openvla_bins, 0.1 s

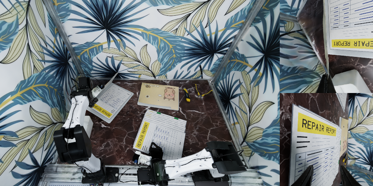R 71 308 755, -9 -34 94, 9 -94 -33, 50. L -322 40 869, -25 12 96, 69 71 9, 2. Camera 896, -1 -62 -79

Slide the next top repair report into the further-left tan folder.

127 140 125 131 130 132 137 128 128 128 128 128 128 0
